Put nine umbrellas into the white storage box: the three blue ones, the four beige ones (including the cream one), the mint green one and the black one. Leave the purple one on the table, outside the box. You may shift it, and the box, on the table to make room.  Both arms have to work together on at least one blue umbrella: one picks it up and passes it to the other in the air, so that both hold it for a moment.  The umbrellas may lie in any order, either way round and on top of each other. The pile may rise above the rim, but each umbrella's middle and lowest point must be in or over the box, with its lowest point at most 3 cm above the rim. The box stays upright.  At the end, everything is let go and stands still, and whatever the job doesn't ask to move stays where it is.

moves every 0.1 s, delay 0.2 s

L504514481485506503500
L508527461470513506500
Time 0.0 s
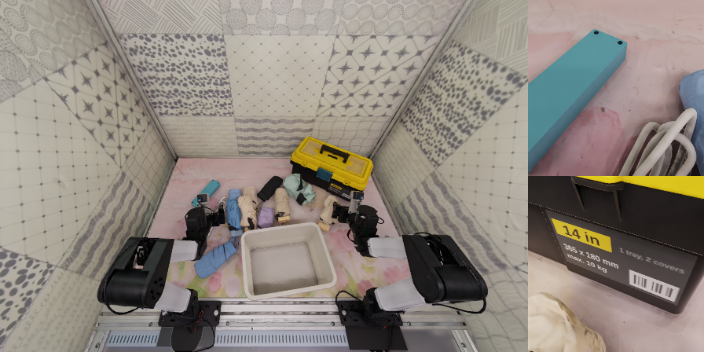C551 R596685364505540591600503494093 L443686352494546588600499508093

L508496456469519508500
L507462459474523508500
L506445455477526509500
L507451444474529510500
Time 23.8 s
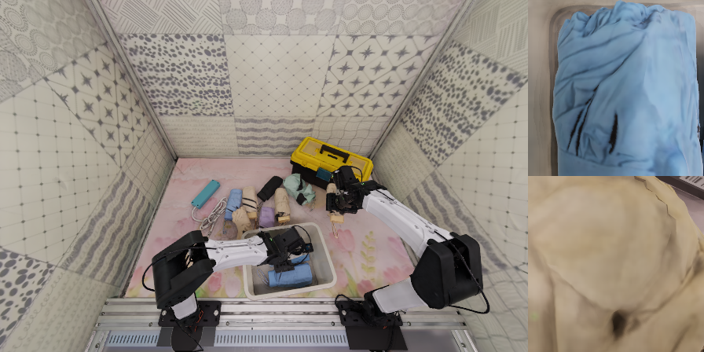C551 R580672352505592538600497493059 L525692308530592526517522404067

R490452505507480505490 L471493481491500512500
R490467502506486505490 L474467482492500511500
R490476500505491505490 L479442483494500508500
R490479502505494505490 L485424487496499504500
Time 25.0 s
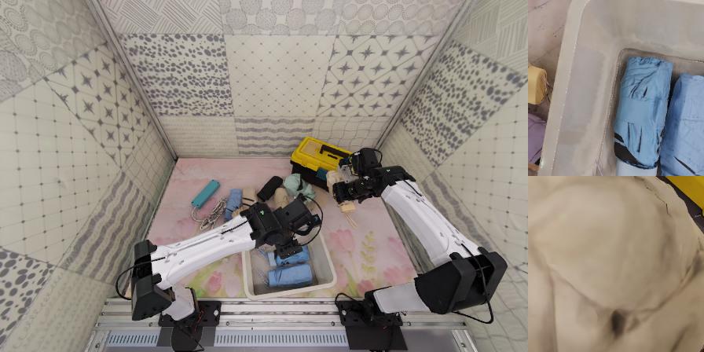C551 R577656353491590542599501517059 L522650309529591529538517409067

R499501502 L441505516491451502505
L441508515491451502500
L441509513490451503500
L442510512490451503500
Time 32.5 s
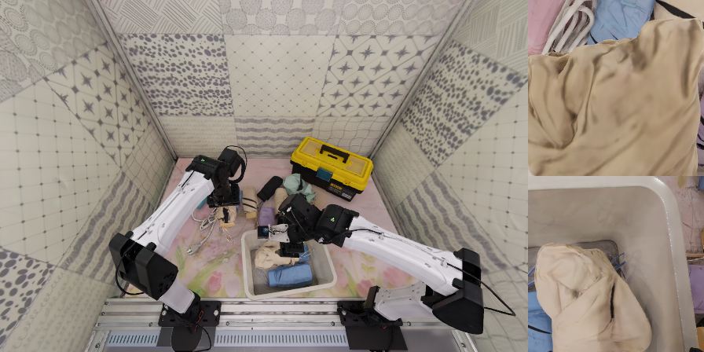C551 R511659305451586511498487599073 L468648337492598518599506511055

R521508543492549498500
R519511545492550498500
R517509546493551499500
R518507546494552500500
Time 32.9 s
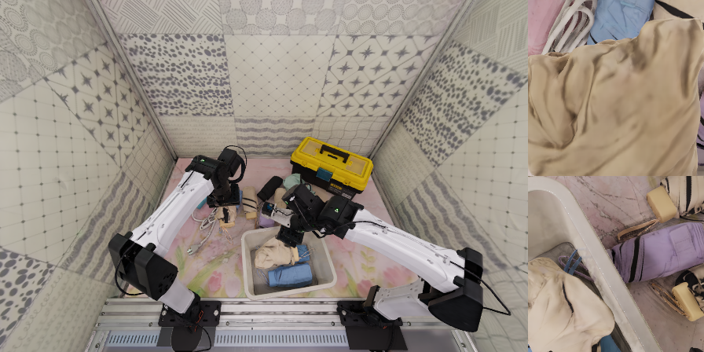C551 R515656317457587525539493592073 L468648337492598518599506511055

R519506545494552500505
R520506544494552499505
R516505547495549500500
R513505548497547501500
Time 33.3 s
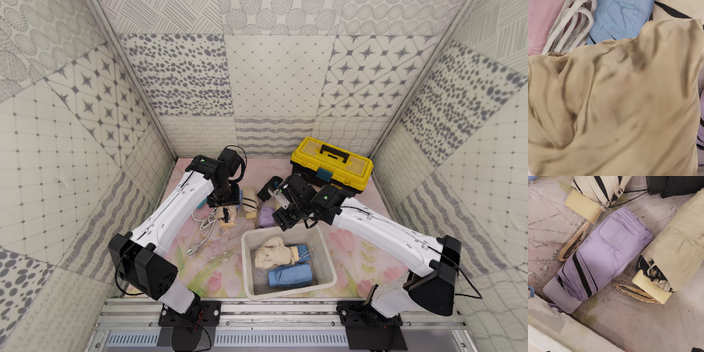C551 R519656336472588540582500557077 L468648337492598519599506511055

R510514547498540502500
R507523544499534502500
R509539533498524498500
R509548525497517496500
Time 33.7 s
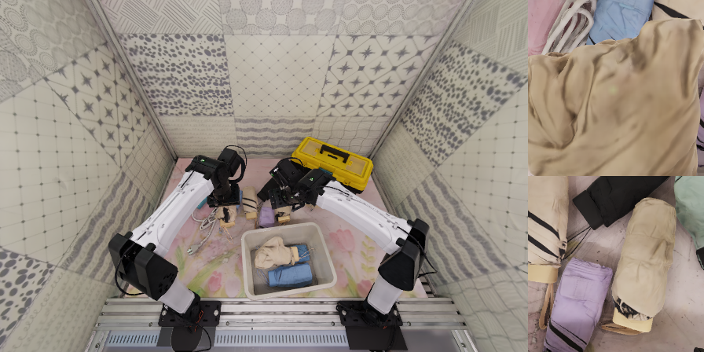C551 R521658352485587546598506520077 L468648337492598519599506511055

R510543515497510495500
R511539508497506494500
R509527504498503495500
R507518503499502495500
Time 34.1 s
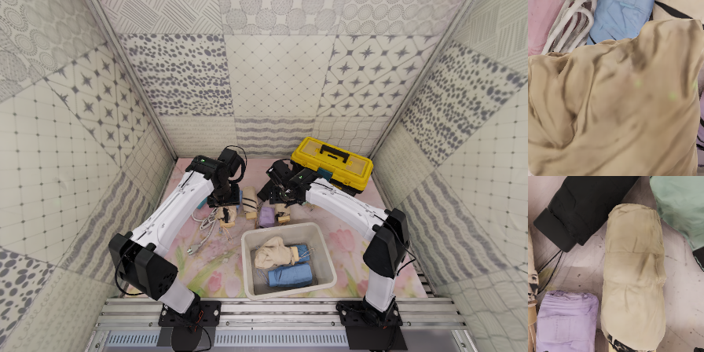C551 R522669358492589545600505507077 L468648337492598519599506511055

R506513503499502496500
R506512502499502495500
R507512502499502495500
R508512501499502495500
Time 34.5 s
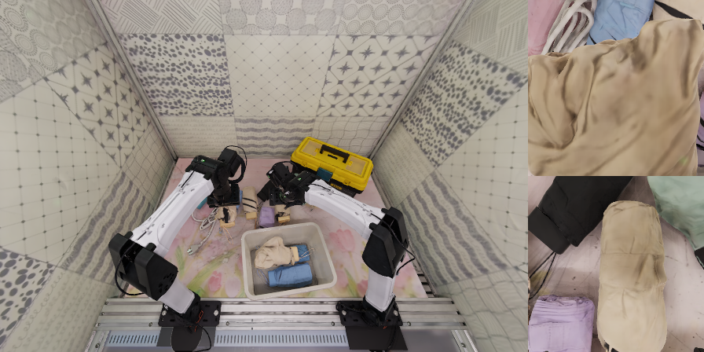C551 R522671358492589545600506507077 L468648337492598519599506511055

R507511501498501495500
R505509500498501496500
R504505500
R502500499
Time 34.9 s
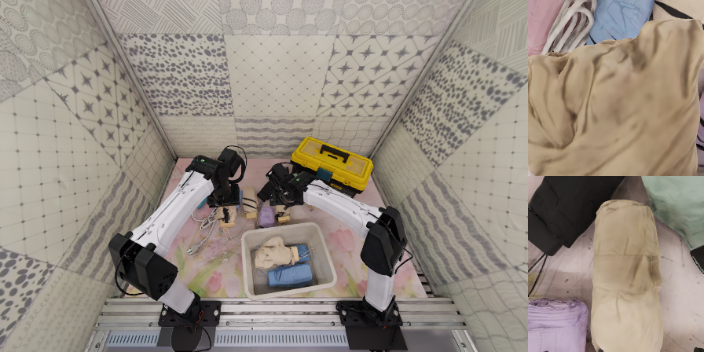C551 R524674359496589545600502505077 L468648337492598519599506511055

R501497499
R500496499
R499496500
R499496501
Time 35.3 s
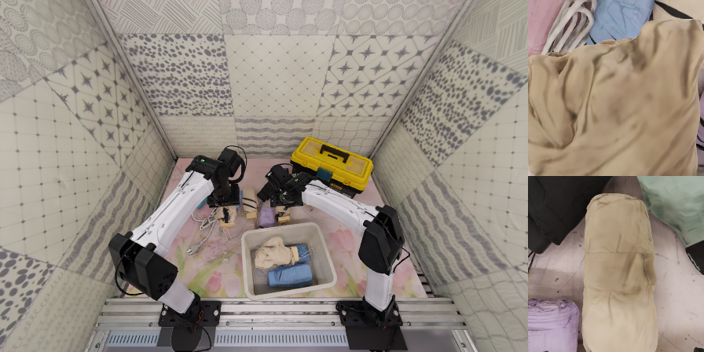C551 R525675358497590544600500505077 L468648337492598519599506511055

R498496501
R498496501
R499497501
R499498500
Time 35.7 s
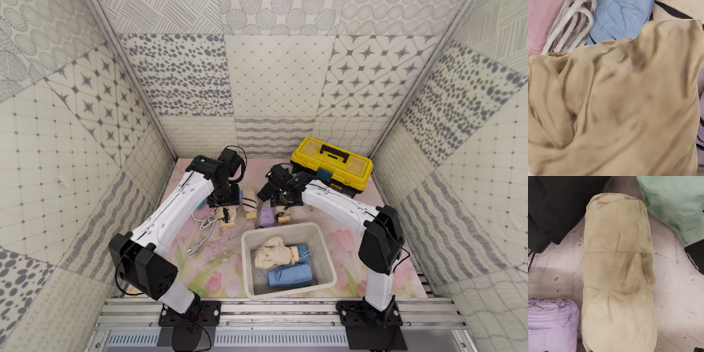C551 R525674358497590544600500505077 L468648337492598519599506511055

hold
hold
R495508513498500502500 L505500491499510500490
R490516526495500504500 L511500481498519499490
R492540532494500504500 L519499461497531498490
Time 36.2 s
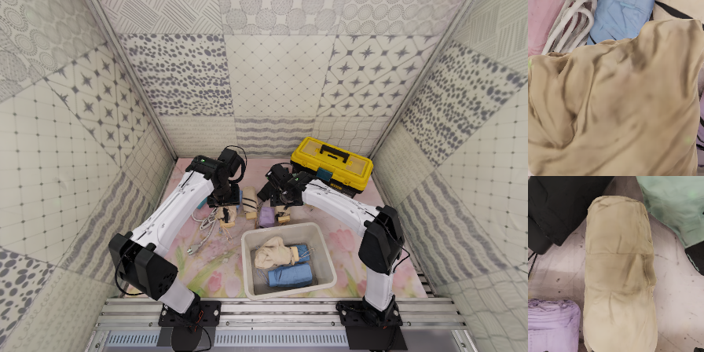C551 R524674359497590544600501505077 L468648337492598518599506511055

R496564527492500502500 L526492445497540496490
R500573511491498499500 L532488435498545494490
R499571503492497499500 L532488432497547493490
R498554498494497499500 L535492434495547495490
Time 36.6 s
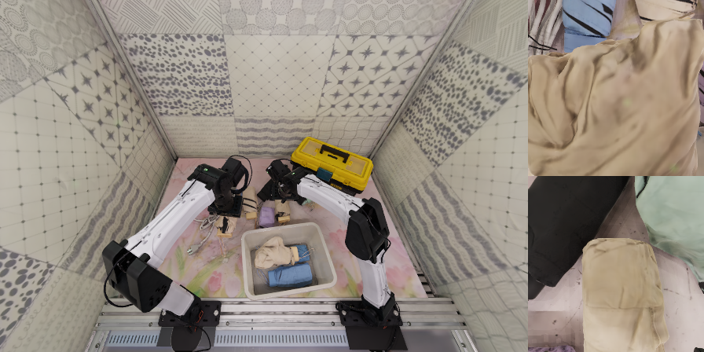C551 R525684369497591541600503500077 L472650327495599516598507483055

R497538498497497500500 L539495437493548496490
R496522498498497501460 L548496442492549497490
R497515497498497501460 L552497445491549497490
R498511495497497501460 L562497454492546497490
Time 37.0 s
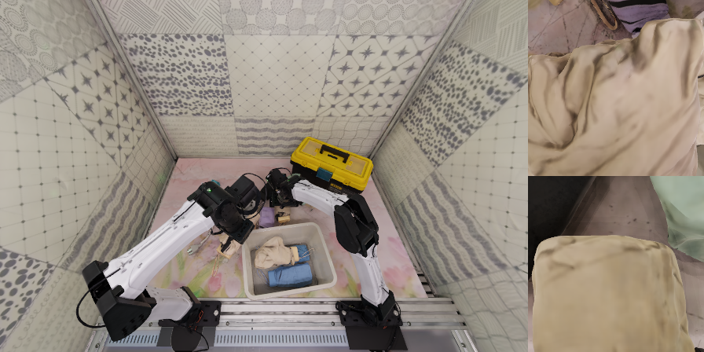C551 R526699369499593536600500501068 L483648310506599513579504439055

R497509495497497501460 L572496463493544495490
R499508492496497500460 L573505472495537493490
R500506490495497499460 L568514477496532492490
R504498485493496497490 L552531482497523492490
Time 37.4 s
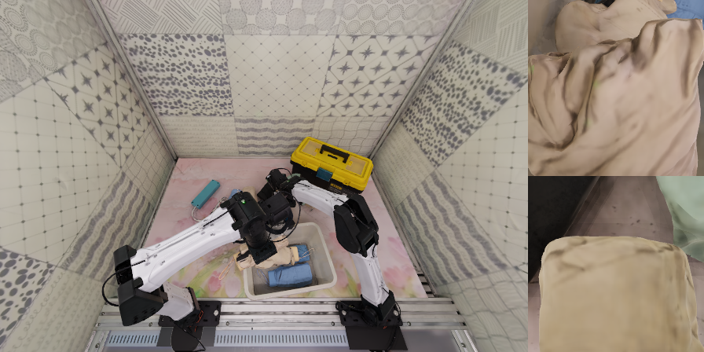C551 R525699369499593537600501501053 L504649299509600503541499409055

R507491481491495496490 L543542487498517491490
R509466482492491496490 L525558488497510494490
R510443484494488498490 L513569488496506497490
R515420488497484500490 L506565488496504499490
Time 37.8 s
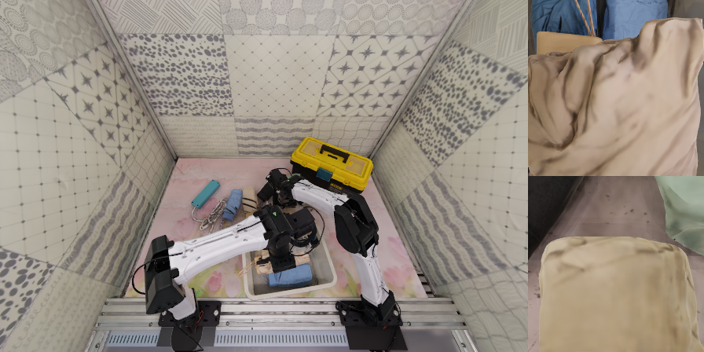C551 R527698366502595531600496503053 L518664294512599499519497402055

R521404490500482502490 L506556489496503498490
R526401492503482504490 L505542494497502499490
R527408492504483504490 L504529495497501499490
R520433491503486503490 L505515496498501499519
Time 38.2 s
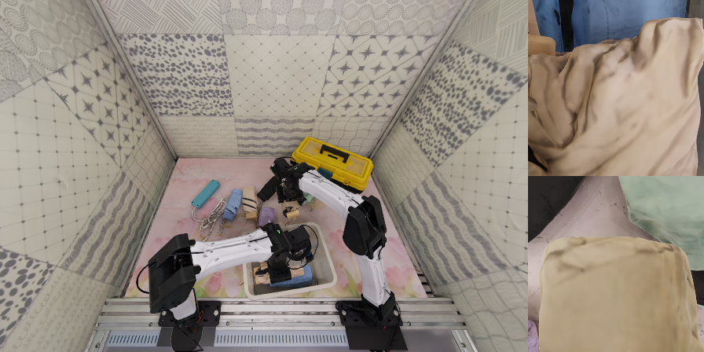C551 R531679365499595530599496514053 L516681291508600495517494402055

R512453492502489502490 L504515496497501499519
R504475491500492502490 L500513494497501501517
R500485492499494502490 L494507493496501504500
R497488494500495503490 L487493491495501507500
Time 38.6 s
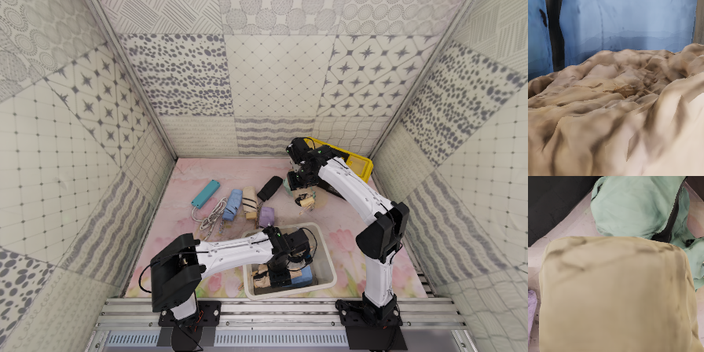C551 R539659366495594534597497524053 L517685290509599494516493402072

R496487496501496503490 L481482490494501510500
R495488498502497504490 L484455493495501508500
R495487498502497504490 L491431497497500504500
R496489499502498503490 L497420506500497499500
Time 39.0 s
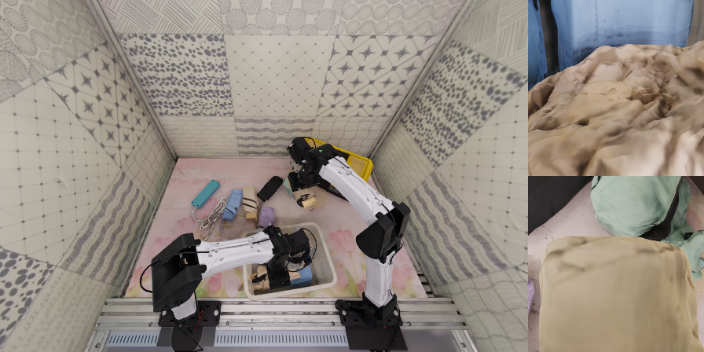C551 R539659364495595532597496526053 L515682290505600493516492402072

R497489499502498503490 L496419512502493497500
R499490499502499502490 L482437525503484498500
R500493499 L471455536504476499500
R500497500 L453478548504467501500
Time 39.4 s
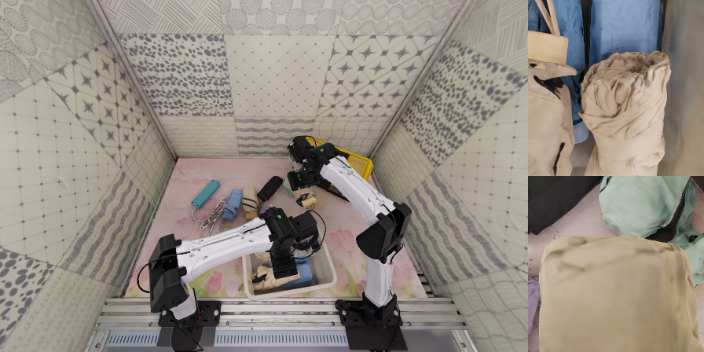C551 R538657364492594532596498528053 L518659295511599497519495402072

L446489556505462501500
R500503501 L443495560506458500496
R500503500 L444499561506457500500
R500503500 L447501562507457499500
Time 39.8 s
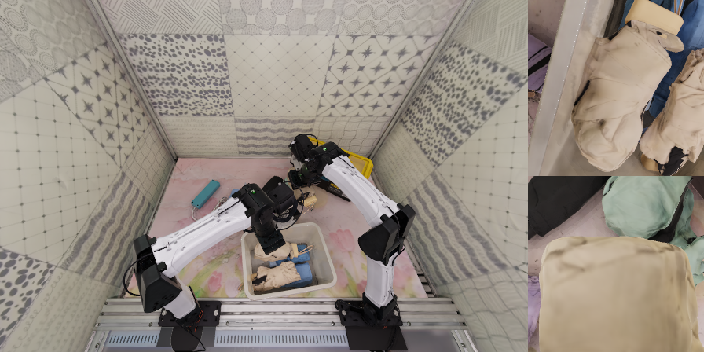C551 R537655364491594534596499528053 L501652313509599508556502417071

R500503500 L449501564509457498500
R500503501 L451501567510458497500
R500503501 L454501571511458496500
R500503501 L461511568510464497495
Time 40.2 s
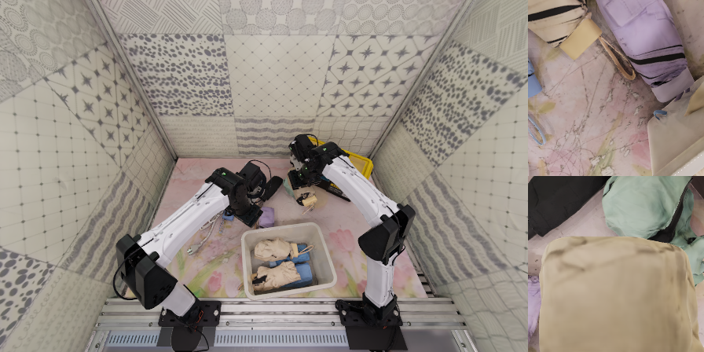C551 R538655364491594534596499528053 L484652330503598518585507447069

R500503500 L469519565510470497495
R500503501 L479532547507479498500
R500503501 L486541531503486498500
R500503501 L493541514499492499500
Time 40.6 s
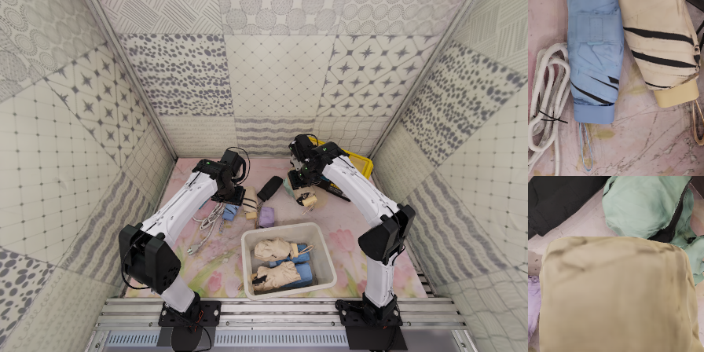C551 R538655364491594534596499528053 L469656348495596527598510483065

R500503500 L498535506498496499500
R500503500 L501520505
R500503501 L502510505
R500503501 L502504505
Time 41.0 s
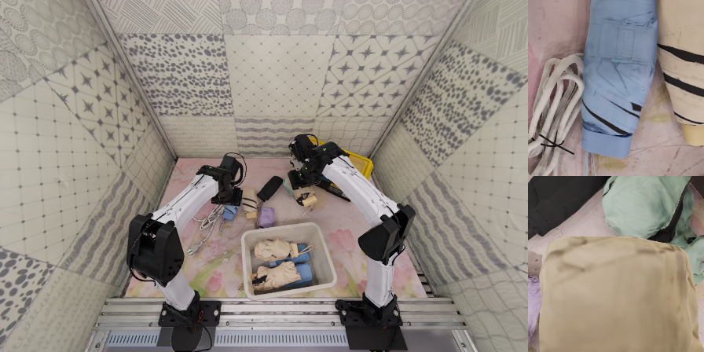C551 R538655364491594534596499528053 L466668351493597525599510491065

R500503501 L502504503
R500503500 L501505501
R500503500 L501505501
R500502500 L501505500
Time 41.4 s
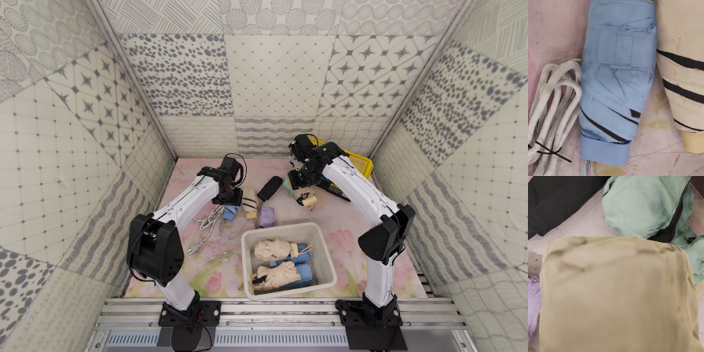C551 R538655364491594534596499528053 L466668352493596527599510491065

R500502500 L501505500
R500502501 L501503499
L501502499
hold
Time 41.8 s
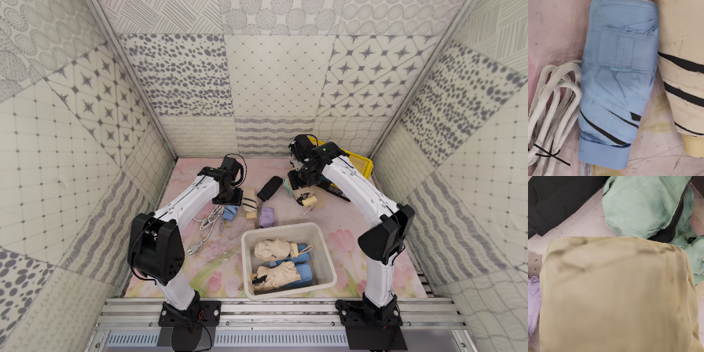C551 R537656364491594533596499528053 L466669352493596526599509492065

hold
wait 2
R494498491501490500490 L499498498489505501500
R487498482501480500490 L497497497479510502500
R480497458499468499490 L502495529482511501500
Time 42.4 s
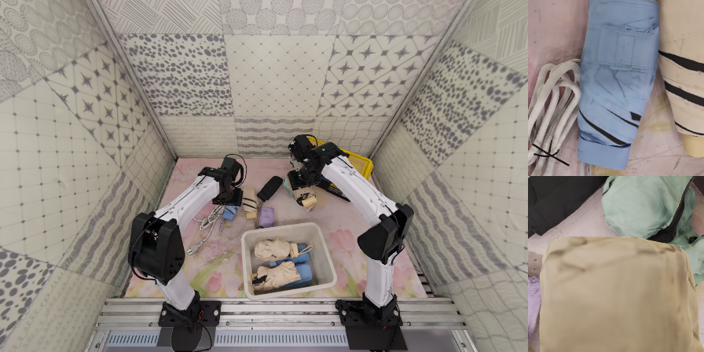C551 R537656364491594533596499528053 L466670352493597525599509492065

R472488437499458500490 L506494553488511499500
R468479424500453502490 L508509554495509498500
R467478421500451503490 L508525543498507498500
R470483423499451503490 L503545512495506500500
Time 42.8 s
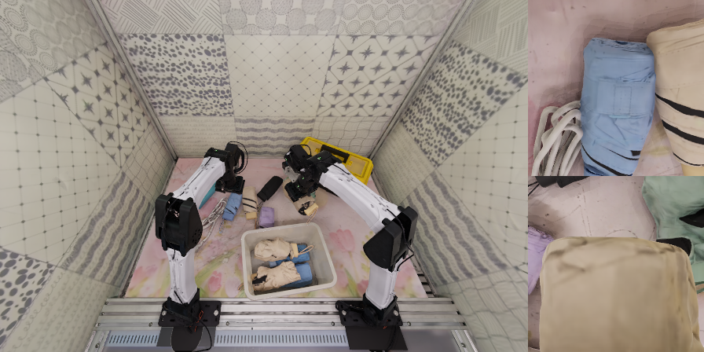C551 R532660348487596524581496559053 L468670372496599516599507485065

R471489424497451501490 L503554501495505500500
R471492424497451501490 L501553496495504500500
R471492423496451501490 L501550497496503500500
R471495427498454503490 L501536501
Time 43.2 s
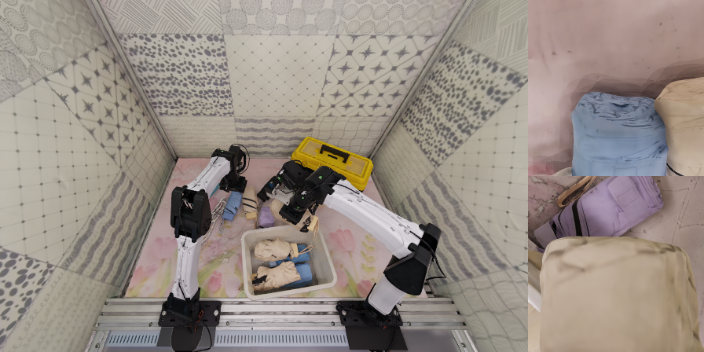C551 R521657324478596514544497590053 L468686373495600507598506481065

R470497432499458504490 L501525501499502500500
R473510445500466505490 L501513499499501500460
R473520457500472507490 L500509496497501500460
R485539471499481505490 L501506495497501500460
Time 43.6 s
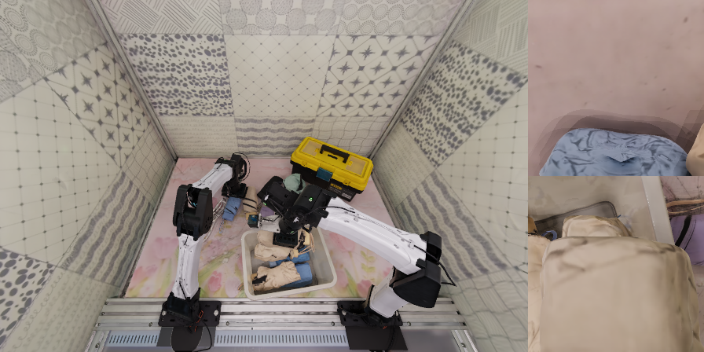C551 R512658305475597503506498600053 L468695374496600508598506480055

R492550479499488504490 L500505494497501501460
R499550485498493503490 L500504492496501501460
R500544488498495503490 L499504489495501501460
R498527491498496505490 L499496486493501502490
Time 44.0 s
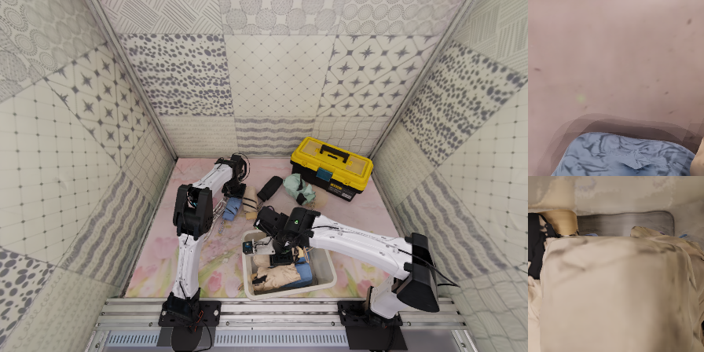C551 R512678295479598496488502599053 L468695374496600508598506480041

R498520491498497504490 L498488483492502502490
R501518490496497501519 L501467482493503501490
R503517489495497498519 L504447486497504500490
R508515487494497495517 L508429485502506498490
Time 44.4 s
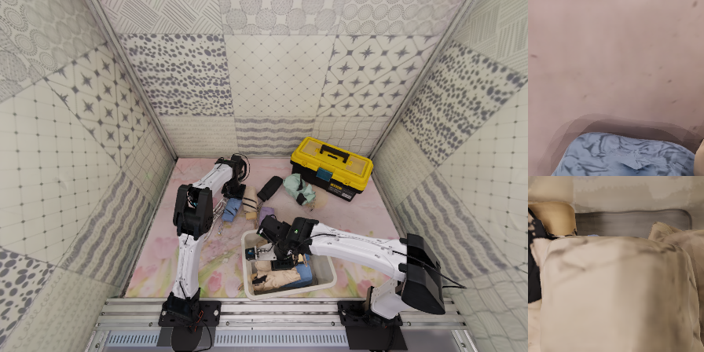C551 R511682295475597498487498599053 L467695372495600504598506480041

R515515488494498492500 L509418480505508498490
R521505487494499489500 L512410469506511497490
R526496484493499487500 L515404465508513496490
R521471489494500489500 L515408466510513496490
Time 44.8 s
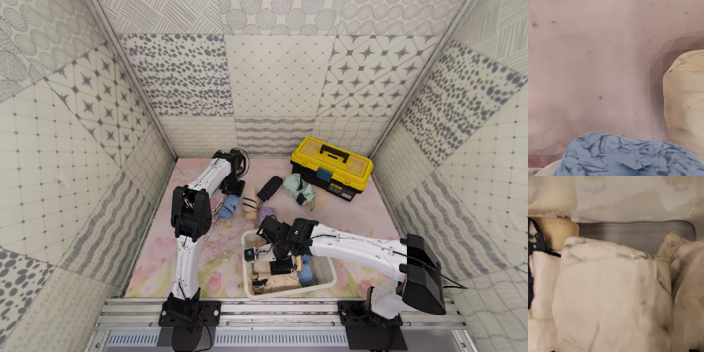C551 R509681294472596496486500599070 L468679369495600504597506476041

R515450493496501493500 L513415468510512496490
R509441509501507498500 L510434475508510496490
R511446520503512499500 L508449481507508497490
R523468536503521497505 L504466486504505498490
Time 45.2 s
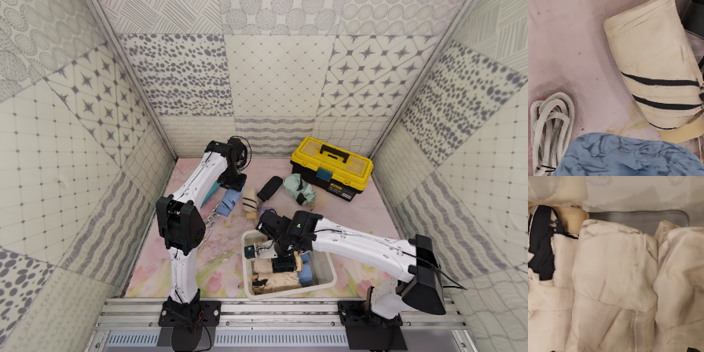C551 R510667294474596497487499599070 L473657362500599514594505467041

R531482550504528496505 L503475489503504499490
R539497560504534494506 L503477492504503498490
R539502564505536494500 L503477494505503498490
R538505567506538495506 L503477494505503498490
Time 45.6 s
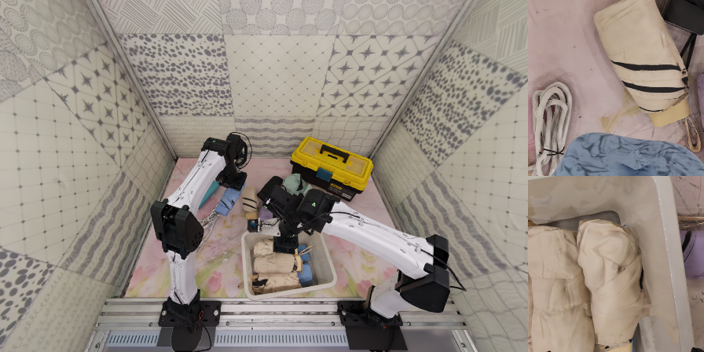C551 R514657308472596508507493600075 L473654360500599514594504466041

R537505569507538496505 L503477494505503498490
R535504570508538498506 L503479495504503498490
R534502571508538499500 L502483497503502499490
R530501573510537500506 L501492499
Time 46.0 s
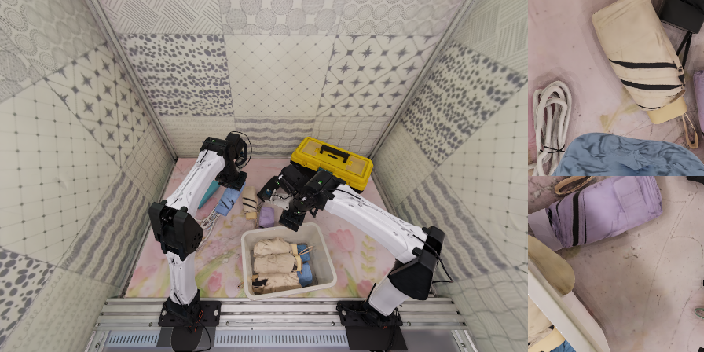C551 R526658332483596524544486589083 L473652359501599516593504464041

R526501575511536501500
R522510570510530502500 L500504499
R520519564509525502500 L500504500
R519533546505517500500 L500504500
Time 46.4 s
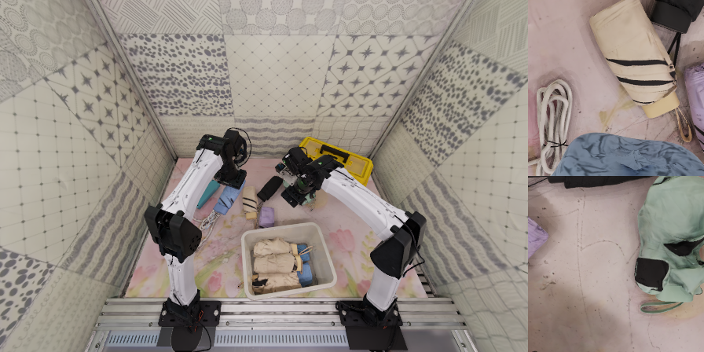C551 R535658358494592538573478565089 L473648358503598518593504463041

R517541532502512499500 L500504500
R513537517500507499500 L500504501
R510534507498504498500 L500504501
R506522503498502499500 L499504501
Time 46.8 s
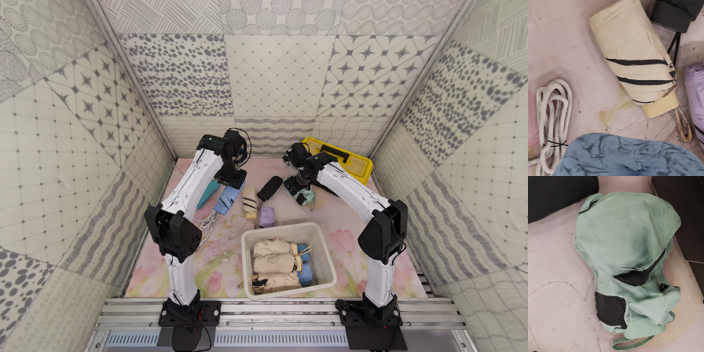C551 R542669373502590543584475549089 L474648358503598518593504463041

R503514501 L500504501
R503510500 L500503501
R503510499 L500503500
R503510498498501498500 L500503501
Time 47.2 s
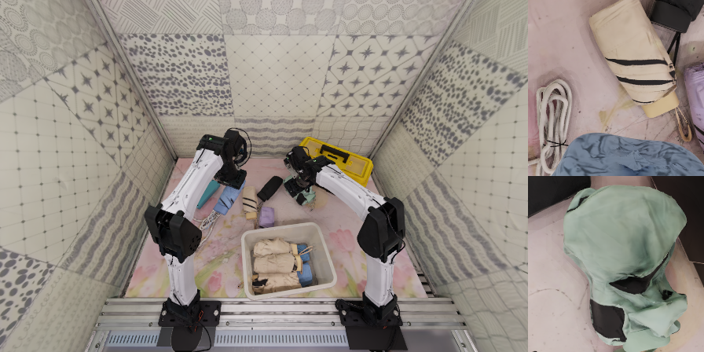C551 R543672375502590543584475548089 L474648358503598518593504463041

R504511497498501498500 L500503501
R503510497498501498500 L500503500
R503507498 L500503500
R501502500 L500503501
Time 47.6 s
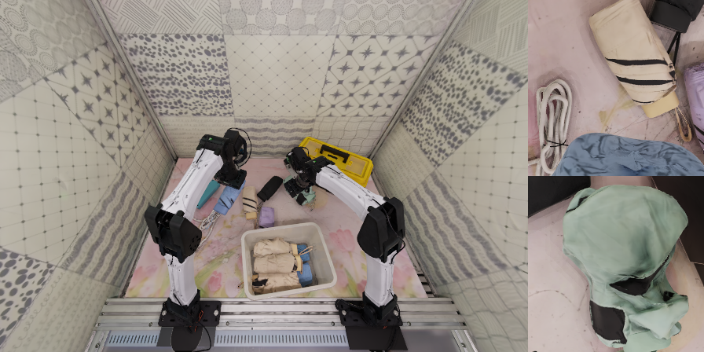C551 R543673374503590542584475548089 L474648358503598518593504463041

L500503500
L500503501
L500503501
L500503501
